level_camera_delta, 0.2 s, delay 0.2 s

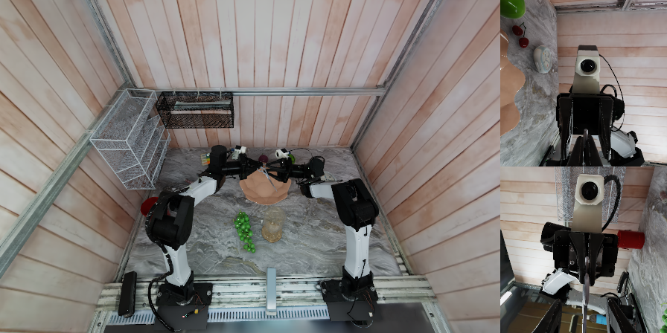R 72 660 529, -99 -13 1, -13 99 1, 40. L 38 658 549, 96 12 24, 12 -99 2, 4. Camera 891, 0 77 63, 100 0 0

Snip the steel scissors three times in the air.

R497500503496502501499 L500500500500500500496
